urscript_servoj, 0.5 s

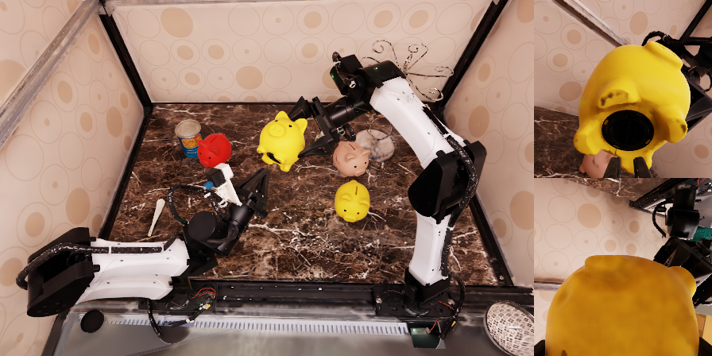R joints 30 113 118 -80 -67 97, 293 6 311, -31 88 -37, -91 -38 -14, 91. L joints -65 57 12 62 -33 -25, 211 79 277, 84 -48 25, -53 -64 55, 11. Camera -186 43 841, 56 4 -82, 3 -100 -3
servoj([0.5292, 1.9686, 2.0530, -1.3949, -1.1738, 1.6920]) # right
rq_move(12) # right
servoj([-1.1321, 0.9867, 0.2079, 1.0807, -0.5772, -0.4308]) # left
rq_move(226) # left

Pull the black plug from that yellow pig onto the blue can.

rq_move(39) # right
servoj([-1.0489, 1.1005, 0.2490, 1.1482, -0.4493, -0.4307]) # left
rq_move(228) # left
